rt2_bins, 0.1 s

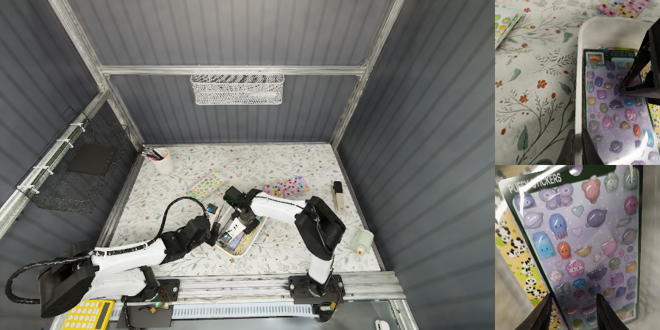R 220 -36 45, 6 13 -99, 70 70 13, 44. L 218 71 67, 62 -44 -65, -51 -85 9, 6. Camera -126 -47 876, 64 -1 -77, -2 -100 0

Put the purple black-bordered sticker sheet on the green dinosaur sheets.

0 128 128 130 137 135 130 149 129 128 128 128 128 128 255
